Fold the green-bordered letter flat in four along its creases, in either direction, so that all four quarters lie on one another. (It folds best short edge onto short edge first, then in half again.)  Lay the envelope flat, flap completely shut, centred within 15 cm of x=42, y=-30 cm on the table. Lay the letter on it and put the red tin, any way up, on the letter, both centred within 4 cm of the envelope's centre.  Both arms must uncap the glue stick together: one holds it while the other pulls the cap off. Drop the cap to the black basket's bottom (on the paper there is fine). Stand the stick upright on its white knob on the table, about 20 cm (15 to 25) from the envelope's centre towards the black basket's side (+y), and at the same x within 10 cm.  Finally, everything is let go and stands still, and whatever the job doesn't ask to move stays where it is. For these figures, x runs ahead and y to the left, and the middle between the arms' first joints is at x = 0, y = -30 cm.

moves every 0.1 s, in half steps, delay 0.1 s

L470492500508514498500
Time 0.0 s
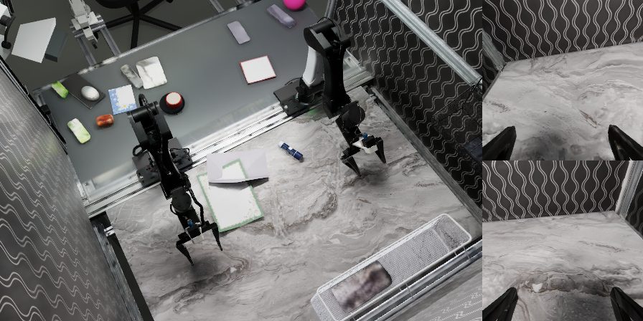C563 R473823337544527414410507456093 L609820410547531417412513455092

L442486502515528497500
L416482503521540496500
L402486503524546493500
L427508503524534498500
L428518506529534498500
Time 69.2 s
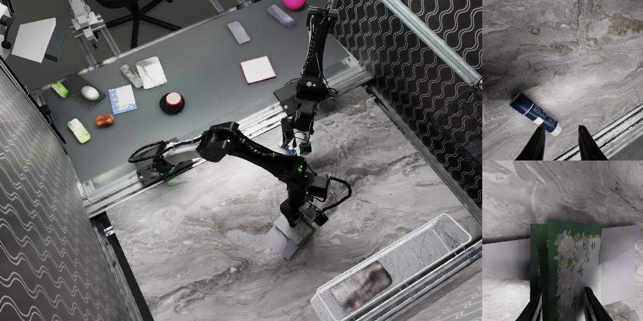C563 R545841371507593463429478433039 L541824434476593471406471483036

R551502519526502453507 L542524512534450489514
R553524520521500462507 L542524512535450487510
R547528522514498471500 L541526514535450487508
R540520515511498476500 L540528515535450487500
R533512511508500482500 L538532519535450487500
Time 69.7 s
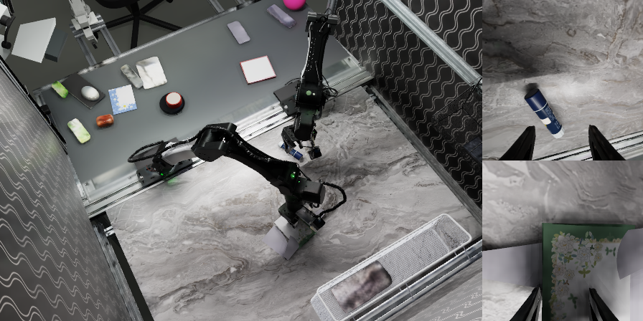C563 R548845373520594472426496433046 L545827432488597480413480454054

R530512512507498483500 L538534521536448488500
R529496514507498483500 L530530524532456488500
R525484512508498486500 L525524525526466490500
R525474512508498486500 L521520528524474490500
R525466512508498486500 L518518529521480491500
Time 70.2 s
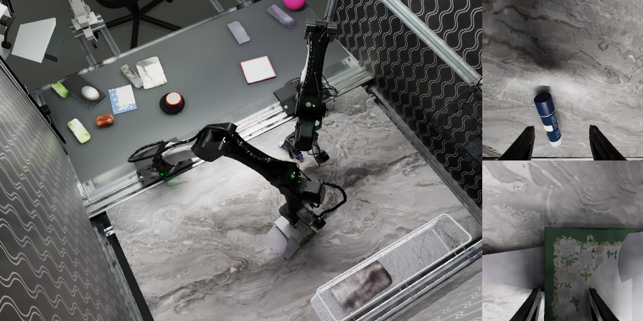C563 R549845372521594472425497434046 L549830431495599490427489433055

R525460512508498486500 L517518528520484493500
R525456509506500485500 L517516528520486493500
R525454509506500485500 L515516527520488493500
R523452508506500485500 L515516527520488493500
R525448509504500484500 L516516529520490493500
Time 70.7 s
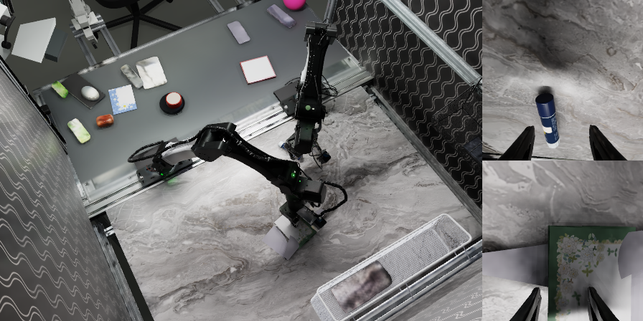C563 R549843373521594473426498433046 L549832431496600493432492427055

R526450507504500484500 L516514529518490492500
R525454509504500484500 L516512529517492494500
R524456506503500483500 L516512529517494494500
R524458506503500483500 L514512528517496494500
R524460506503500483500 L514512528517496494500
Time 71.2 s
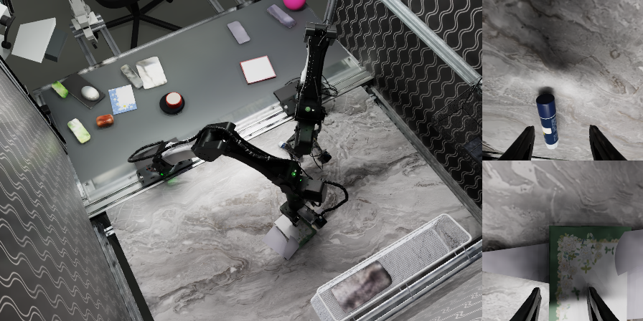C563 R549842373520594474425497433046 L549832431497600494434494425055

R524460506503498483500 L513510526515496494500
R524460506503498483500 L510506519509498496500
R521464503502498485500 L507502513
R518476501501500489500 L503502506
R512492500 L503502504
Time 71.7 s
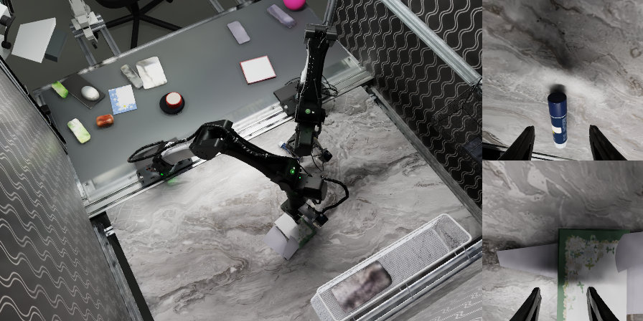C563 R551837374526593475426503433046 L551833434500600500435500424055

R505502498
R501506498
R500508500
R500506500
R498506499
R498508499
R498508499
R498506499
R498506499
R498506499
R481486505499494502500 L499518506
R462464511499488502500 L498534508
R444456519499486502500 L499546506499498502500
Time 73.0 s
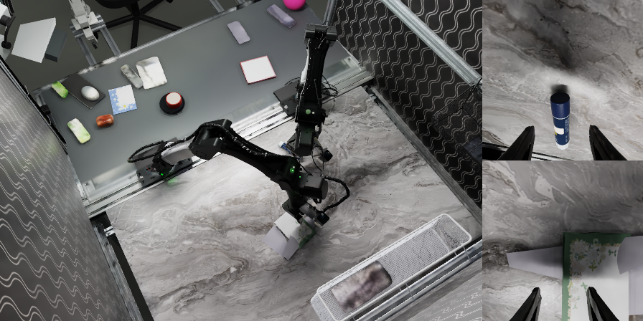C563 R551836374528593476426505433046 L551835436500600502435501424055

R435450526497484501500 L497546498
R435454530498482499500 L495544488
R436466533498480499500 L494542485495498502500
R436478540499478502500 L494532483495498502500
R436482545499478502500 L493524484495498502500
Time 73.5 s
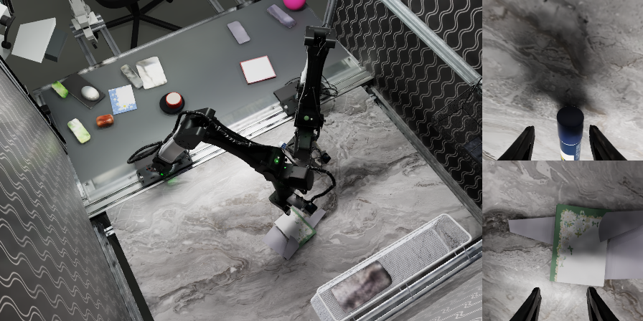C563 R540828379529593477431504427046 L552844438500600504435503424055

R436482549500476500500 L494514485495498502500
R437482556500472500500 L495508488
R436482565498468499500 L495504493496498503494
R436484570498466499500 L496504495497498501494
R455492553500474500500 L496504495497498501488
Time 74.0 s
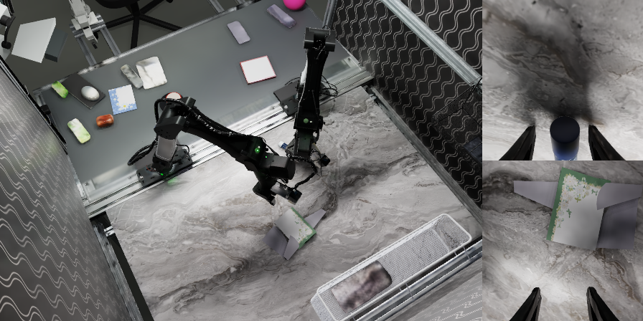C563 R527824388532593480441503419046 L551846436500600502435501424051

R455496553500474500500 L496502495499500502488
R450500557499470502500 L497500496499500502488
R448506556500474504500 L498500499500500500488
R447498562501470503500 L497498498500500500488
R444498567500466504500 L498498499500500500488
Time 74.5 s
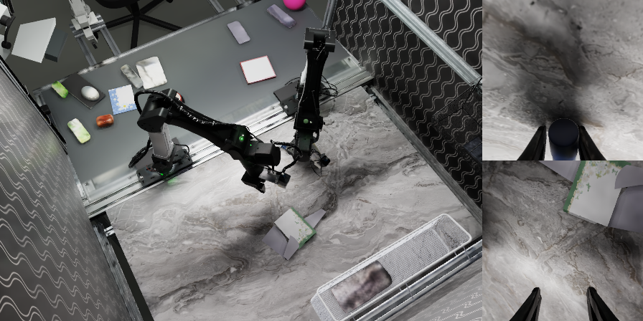C563 R519821398536592484453503412046 L551846436500600501436501423029

R443506562501468507500 L498500499500500500488
R440506567501466507500 L499486497491504500488
R435510571501464507500 L501474494482508499488
R433514570501464510500 L501470494478508499494
R431512574501460510500 L501460489470512497494
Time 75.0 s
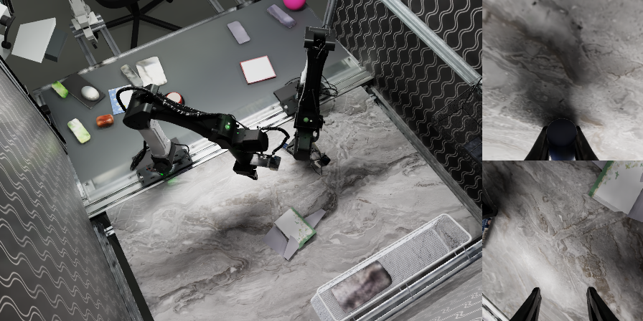C563 R511819410540591490470503405046 L551845436500600498436499423023

R431512574501458510500 L503458486468514496494
R433518566501462510500 L503462486471514495504
R431518569500458512500 L506460481468514496500
R430518571499456511500 L507458479466516495500
R438520562500462512500 L506464481471514495500
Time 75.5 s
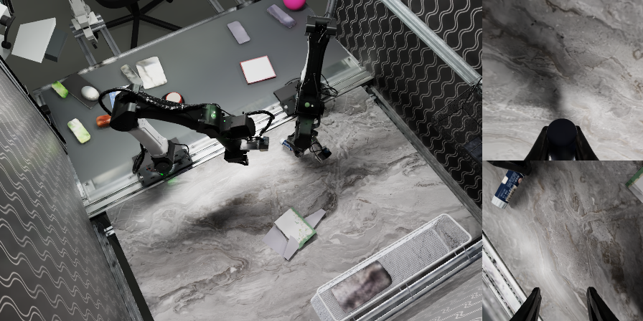C563 R503817423542591499493502400046 L552839435499598482432487428023

R435520562500458512500 L505458478466514495500
R433520566499456511500 L507456474463516493500
R441522552499462511500 L507462479469514494500
R437520556499460511506 L506456473464514494500
R437520556499456511506 L506452469462514495500
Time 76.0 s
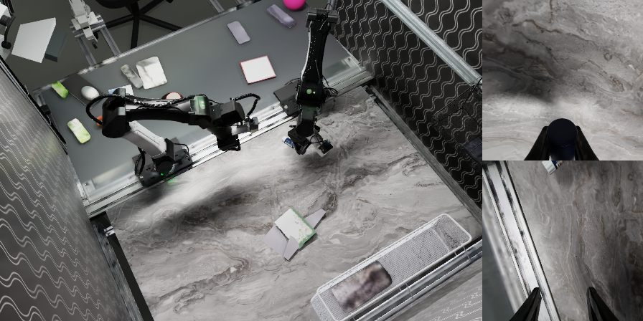C563 R495816435541591508518501402048 L552833434499594467427477436023

R427522569498448512508 L509446468456516493500
R423522572498444512505 L509438464451518493500
R423524567496446511507 L509436459449518492500
R424524563496446511500 L512436458449518492500
R425524561496446511506 L510434457449518492500
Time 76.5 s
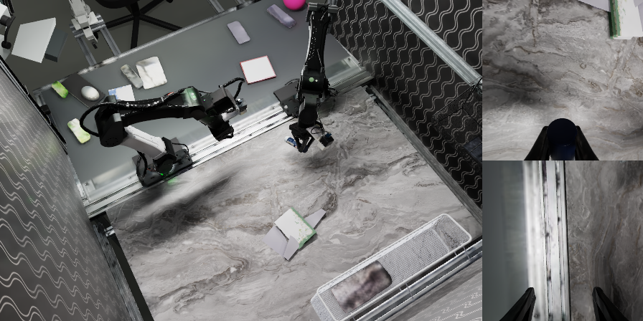C563 R486816450537591520547500412059 L553826432497586448421466449023

R427522558496446511500 L506430457448518494500
R425524557494444510506 L502426455447520496500
R426524555495444509505 L500422454446522495500
R425522552495444509507 L500420454443522496500
R426522550495446509500 L498416455443522496500
